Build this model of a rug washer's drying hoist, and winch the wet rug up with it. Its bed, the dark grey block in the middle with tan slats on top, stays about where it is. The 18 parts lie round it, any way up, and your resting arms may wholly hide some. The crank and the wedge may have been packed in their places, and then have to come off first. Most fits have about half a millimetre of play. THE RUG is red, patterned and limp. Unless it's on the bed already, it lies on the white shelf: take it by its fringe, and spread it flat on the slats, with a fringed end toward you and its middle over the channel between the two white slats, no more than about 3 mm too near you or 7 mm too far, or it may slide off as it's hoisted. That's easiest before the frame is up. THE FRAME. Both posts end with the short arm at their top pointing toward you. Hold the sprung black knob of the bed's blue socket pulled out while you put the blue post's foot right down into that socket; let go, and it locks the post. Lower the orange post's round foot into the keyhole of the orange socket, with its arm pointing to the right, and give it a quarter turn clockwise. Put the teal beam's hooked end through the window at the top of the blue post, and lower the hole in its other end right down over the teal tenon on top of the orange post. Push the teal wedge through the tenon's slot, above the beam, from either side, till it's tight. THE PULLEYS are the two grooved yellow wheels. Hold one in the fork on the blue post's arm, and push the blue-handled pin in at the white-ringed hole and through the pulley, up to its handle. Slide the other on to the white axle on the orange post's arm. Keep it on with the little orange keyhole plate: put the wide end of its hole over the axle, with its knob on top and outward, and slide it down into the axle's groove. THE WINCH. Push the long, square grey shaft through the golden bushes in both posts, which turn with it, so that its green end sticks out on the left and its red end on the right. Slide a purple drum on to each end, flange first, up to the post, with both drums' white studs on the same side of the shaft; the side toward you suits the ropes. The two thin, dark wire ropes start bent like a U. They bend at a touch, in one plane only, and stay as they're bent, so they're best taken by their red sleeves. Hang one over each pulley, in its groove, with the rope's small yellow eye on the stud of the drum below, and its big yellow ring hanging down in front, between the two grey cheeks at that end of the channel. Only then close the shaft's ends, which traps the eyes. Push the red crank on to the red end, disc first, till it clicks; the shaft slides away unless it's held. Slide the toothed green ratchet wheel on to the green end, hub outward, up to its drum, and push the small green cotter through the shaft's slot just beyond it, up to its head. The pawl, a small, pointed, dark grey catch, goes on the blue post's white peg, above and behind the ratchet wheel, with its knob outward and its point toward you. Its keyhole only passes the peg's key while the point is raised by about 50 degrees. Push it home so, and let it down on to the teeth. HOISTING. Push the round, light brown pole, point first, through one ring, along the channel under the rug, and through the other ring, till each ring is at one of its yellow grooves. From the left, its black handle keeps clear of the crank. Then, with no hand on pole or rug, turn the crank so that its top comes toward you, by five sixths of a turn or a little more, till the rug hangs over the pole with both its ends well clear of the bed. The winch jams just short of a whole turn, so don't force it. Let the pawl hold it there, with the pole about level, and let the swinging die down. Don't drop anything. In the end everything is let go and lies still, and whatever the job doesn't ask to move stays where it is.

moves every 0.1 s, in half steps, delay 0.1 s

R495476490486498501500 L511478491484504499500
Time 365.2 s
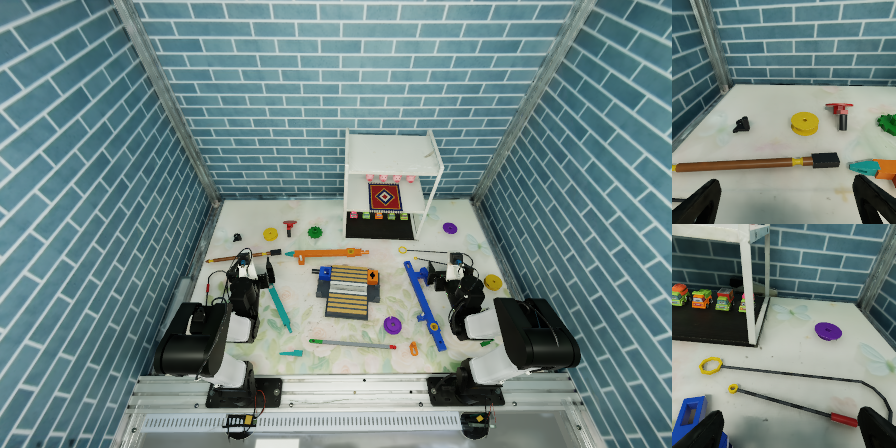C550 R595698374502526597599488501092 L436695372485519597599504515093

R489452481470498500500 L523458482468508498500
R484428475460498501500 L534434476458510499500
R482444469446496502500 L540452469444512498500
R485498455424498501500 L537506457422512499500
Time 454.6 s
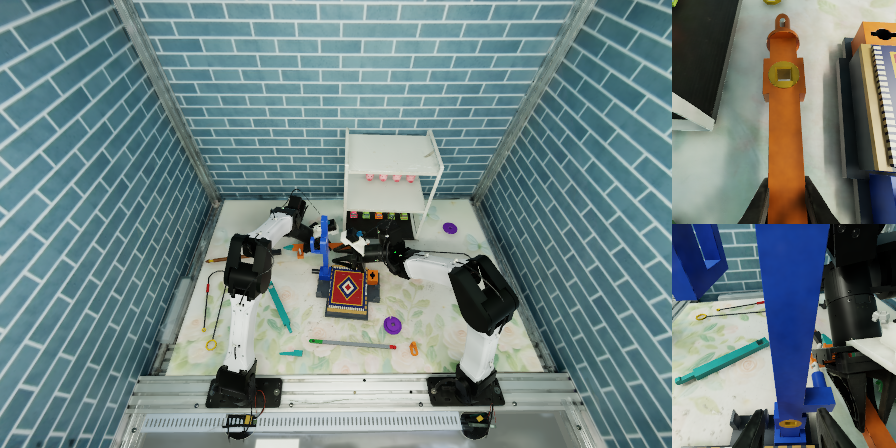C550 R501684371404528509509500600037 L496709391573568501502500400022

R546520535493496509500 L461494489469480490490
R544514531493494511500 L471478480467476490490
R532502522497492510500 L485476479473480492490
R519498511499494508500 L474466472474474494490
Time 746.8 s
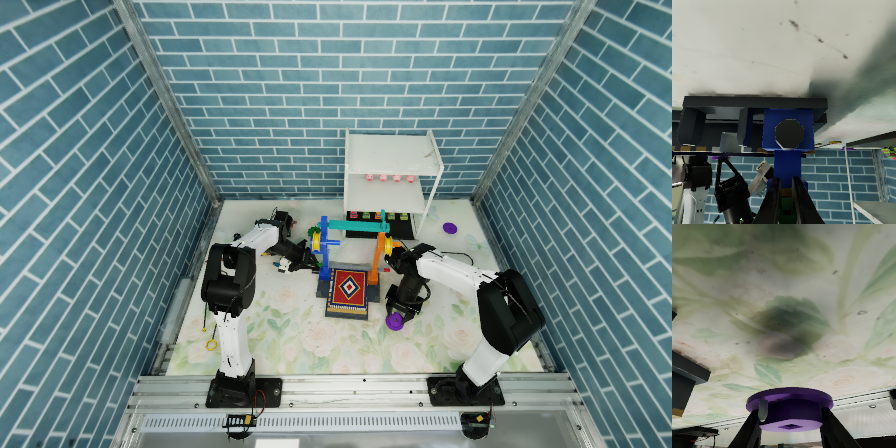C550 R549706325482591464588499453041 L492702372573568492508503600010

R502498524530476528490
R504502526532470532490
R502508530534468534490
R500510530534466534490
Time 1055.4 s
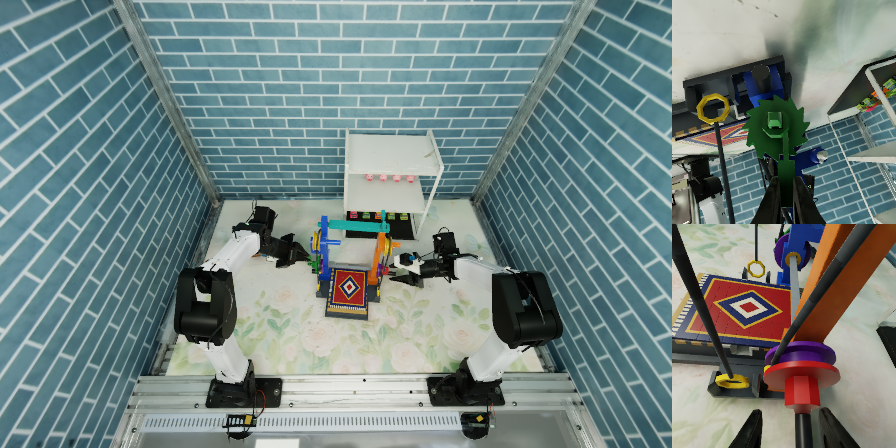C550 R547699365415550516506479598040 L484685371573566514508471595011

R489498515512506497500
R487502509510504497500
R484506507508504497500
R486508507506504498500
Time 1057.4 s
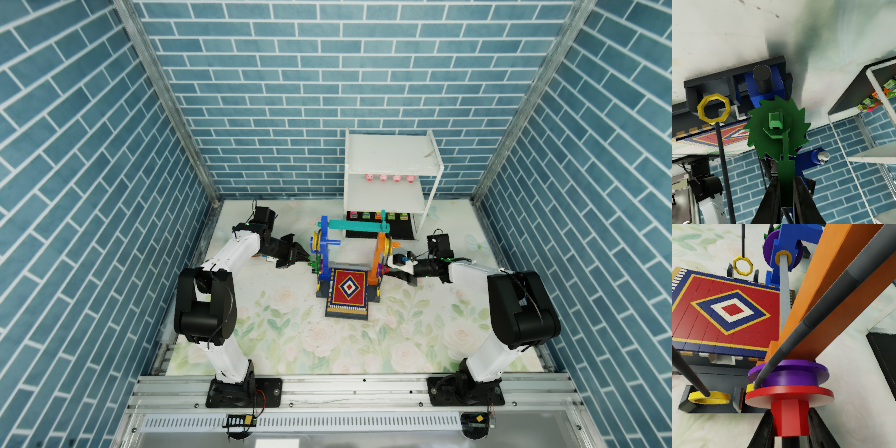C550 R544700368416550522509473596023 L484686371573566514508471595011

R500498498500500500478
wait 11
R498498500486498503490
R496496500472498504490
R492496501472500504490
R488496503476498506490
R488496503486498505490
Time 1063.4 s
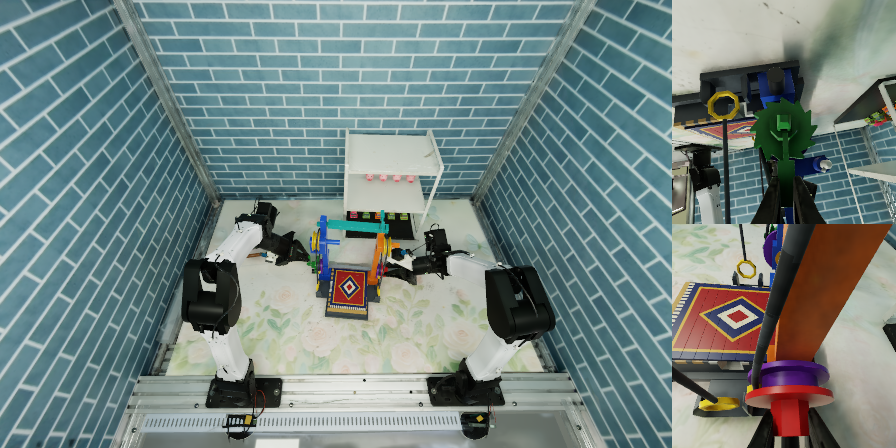C550 R543700367416552514509488599023 L484686372572569505508484598011

R496494502 L502510496
R496494502 L500508496
R496496500 L500506496
R496494502
R496494502
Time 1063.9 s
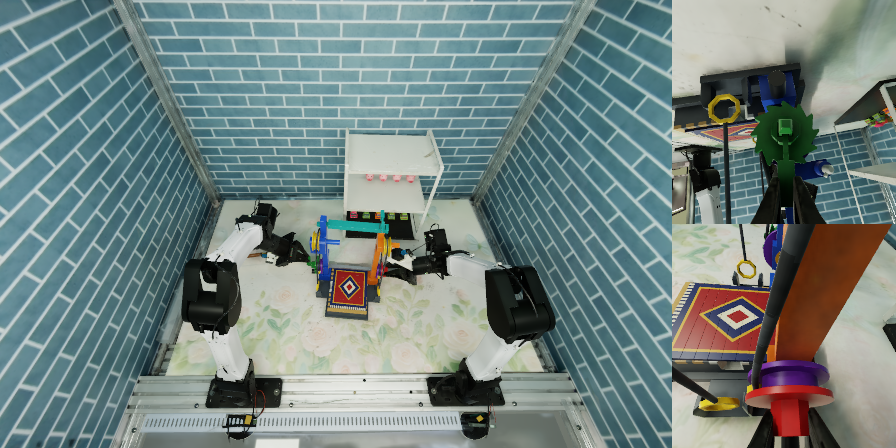C550 R543700367416552514509488599023 L484688371572569505508484598011

R496494502
R496496502
R496494502
R496494502 L502504500
R496496502 L502510502
R496494502 L502510502
R496494502 L500514504
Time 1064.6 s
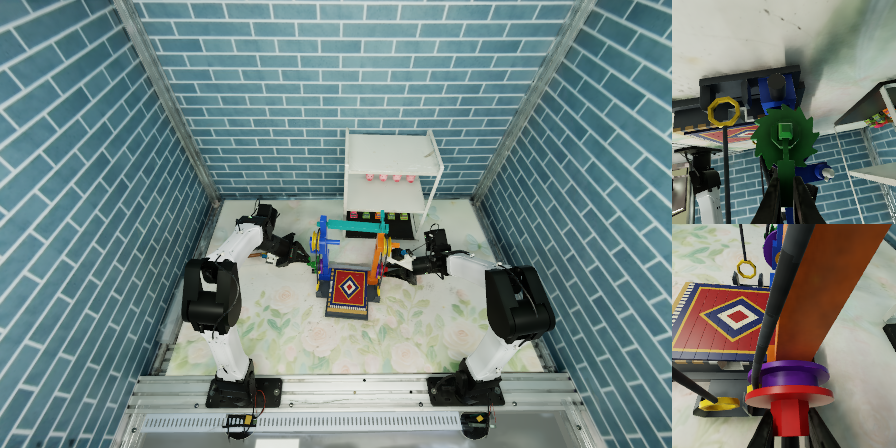C550 R543700367416552514509488599024 L484688371572569506508484598011

R496494502 L500518504
R496496500 L500518502
R496494502 L500520502
R496494502 L500522504
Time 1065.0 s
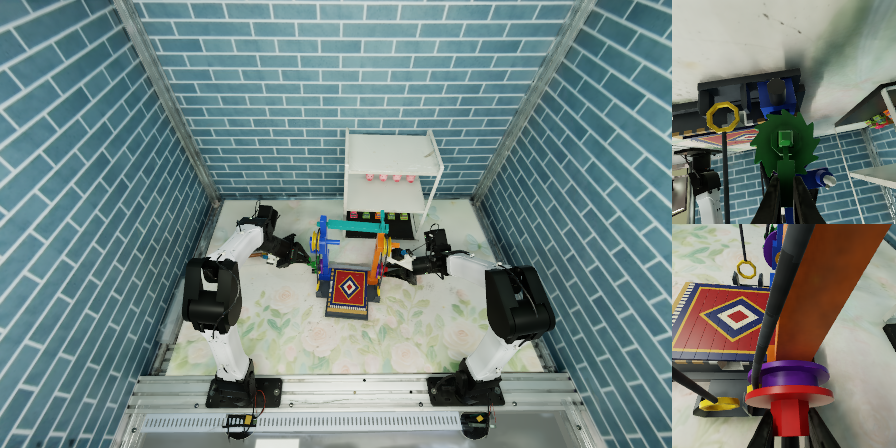C550 R543700367416552514509488599024 L484690372572569506508484598011

R496494502 L500520504
R496494502 L500514502
R496496502 L500510502
R496494502 L500506500
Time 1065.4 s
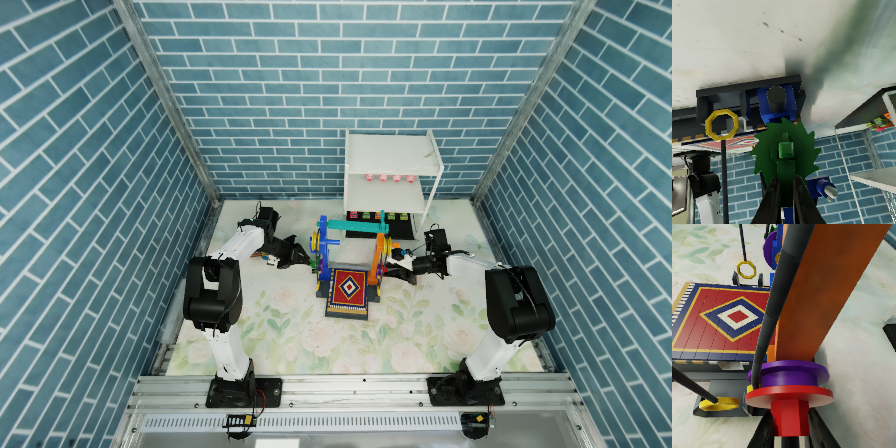C550 R543700367416552514509488599024 L484692372572569506508484598011

R496494502 L500506500
R496494502 L500506500
R496496502 L500506500
R496496502 L500504500
R496496502 L500502500
R496496502
R496496502
R496494502 L498506500
R496496502 L498508502
R496494502 L498510502
R496496502 L498514500
R496494502 L498514500
R496494502 L498514500
R496494502 L498514500
R496496500 L498512500
R496496502 L498514500
R496494502 L498512500
R496496502 L498514500
R496496502 L498512500
R496496502 L500500500
R496496500
R496496502 L498498500
R496496502 L498498500
R496496502 L498496500
R496496500 L496494500
R496496502 L496492500
R496496502 L496492500
R496496502 L496488500
R496496502 L496486500
R496496502 L494486500502500500516
R496496502 L496486500502500500516
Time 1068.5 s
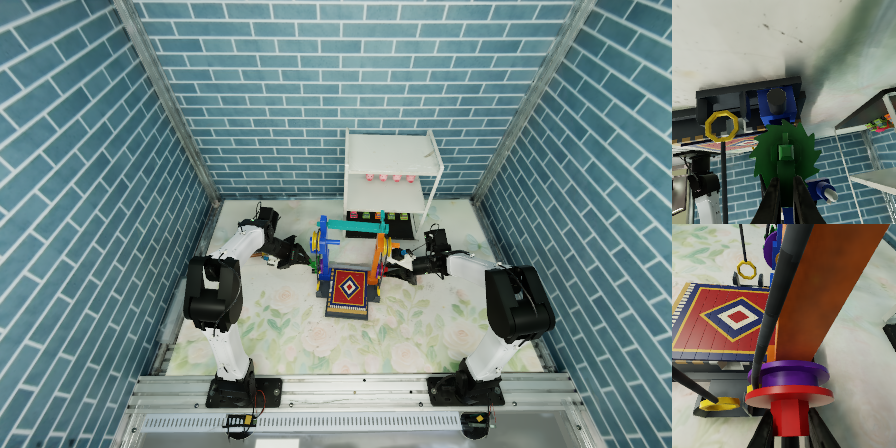C550 R543700367416552514509488599024 L484692372572569505508484598012

R496496502 L496486500502500500513
R496496502 L498486500
R496496502 L498484500
R496496502 L500484500
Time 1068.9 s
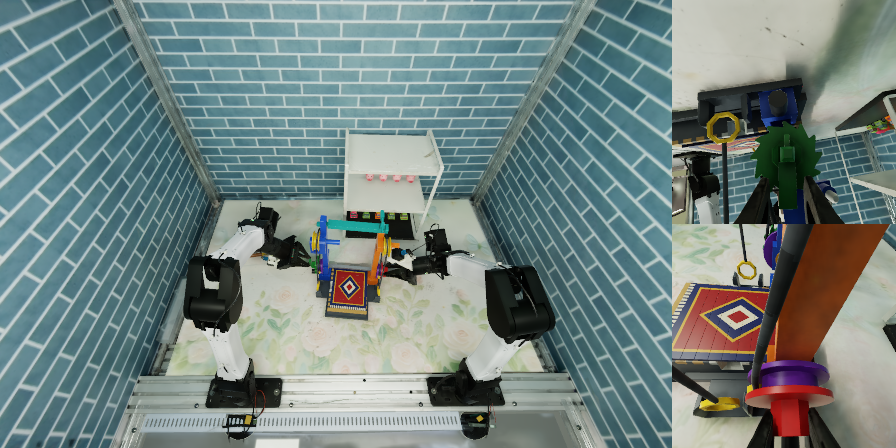C550 R543700367416552514509488599024 L484692372572570505508485598026

R496496502 L482468501
R496496502 L466452502
R496496502 L447456512509504509500
R496496502 L441470514509506519500
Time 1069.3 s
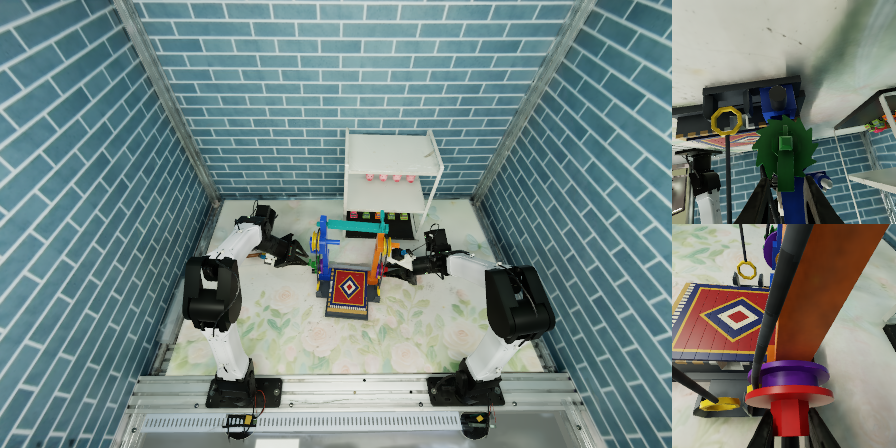C550 R543700367416552514509488599024 L481689373571570506508485599026

R496496502 L439492516510510533500
R496496502 L435516520509512543500
R496496502 L428530525509514549500
R496496502 L422534529511514551500
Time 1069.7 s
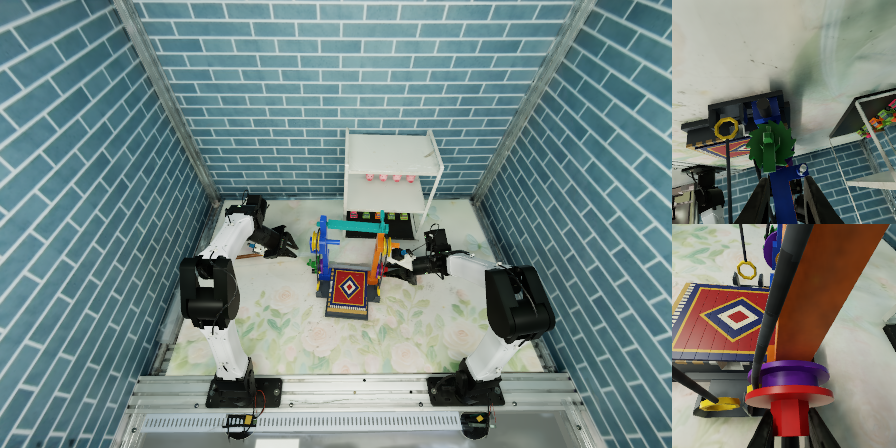C550 R543700367416552514509488599024 L473686377561579508513479597026

R496496502 L420532533514512553500
R496496502 L418530536514512555500
R496496502 L418528538514512555500
R496496502 L416526540516512557500
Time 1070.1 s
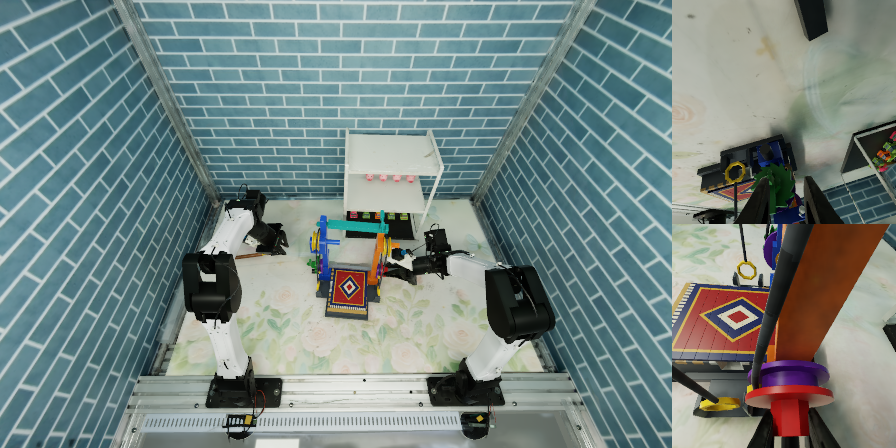C550 R543700367416552514509488599024 L463691382540591511524478595026

R496496502 L415526542516512557500
R496496502 L415524546518512557500
R496496502 L415522554520514557500
R496496502 L414520556520514557500
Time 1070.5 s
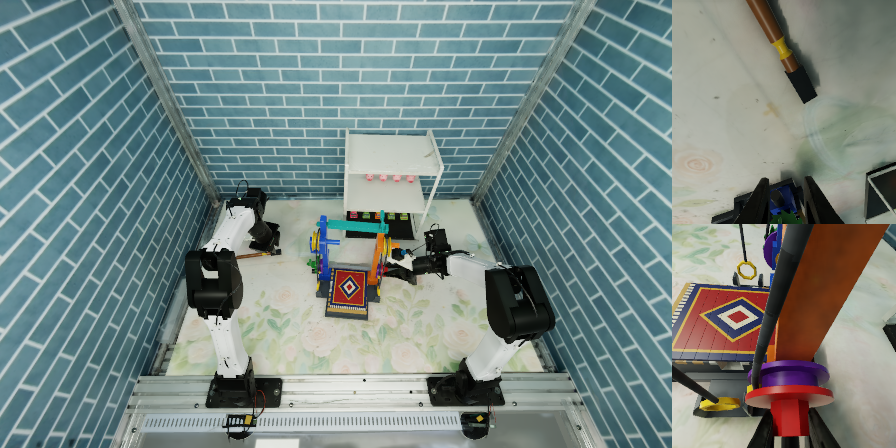C550 R543700367416552514509488599024 L453696385518598514535481592026

R496496502 L414518560522514559500
R496496502 L414516560522512559500
R496496502 L414514560522512559500
R496496502 L414518556520512559500
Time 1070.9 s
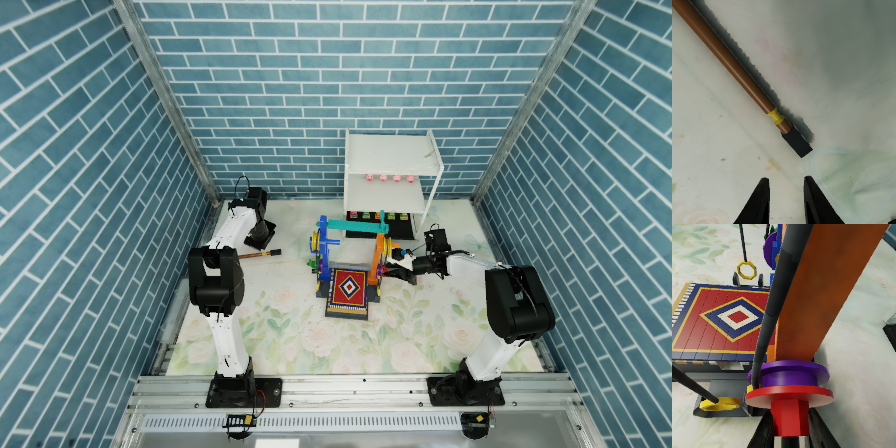C550 R543700367416552514509488599024 L442700392494597521545483588026

R496496502 L413524554518512561500
R496496502 L411524554518512561500
R496496502 L415518554520510559500
R496496502 L421510551520510553500
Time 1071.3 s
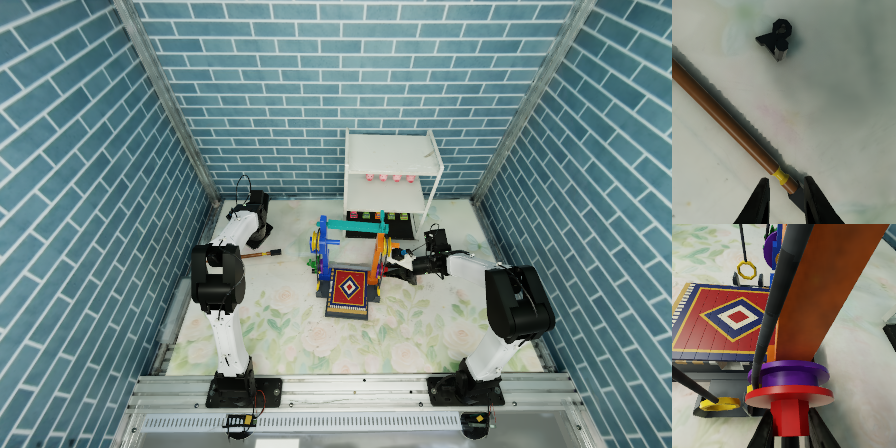C550 R543700367416552514509488599024 L432705397472592529554490583026

R496496502 L431504547519508547500
R496496502 L446498538516504535500
R498496502 L454498533514502529500
R498496502 L460498529512502525500
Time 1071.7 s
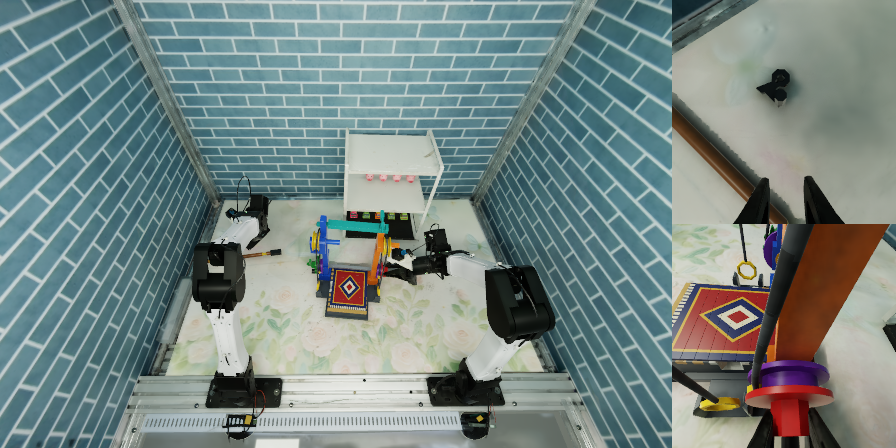C550 R543700367416552514509488599024 L424707402458583536559495580026

R498496502 L460500525510502525500
R500496502 L461504519508502524500
L463504519508500524500
R500498502 L465504518509500521500
